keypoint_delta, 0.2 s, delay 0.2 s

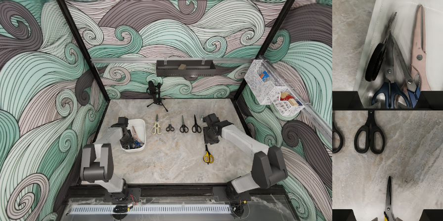R 273 807 397, 1 95 31, 100 -1 1, 31. L -246 852 402, -5 97 26, 92 -6 39, 28. Camera 878, 0 76 65, 100 0 0

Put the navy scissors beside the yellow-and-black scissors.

R500500500495500501504499501 L500501499474502489525499511
